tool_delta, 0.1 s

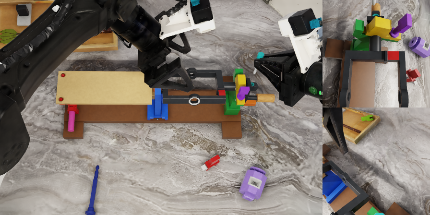R 198 659 345, -68 49 55, 71 25 66, 10. L 61 672 343, 70 67 -24, 1 -35 -94, 93. Camera 834, 2 93 36, 100 -3 0

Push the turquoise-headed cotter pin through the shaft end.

R500500500500500500490 L501501510500500500501
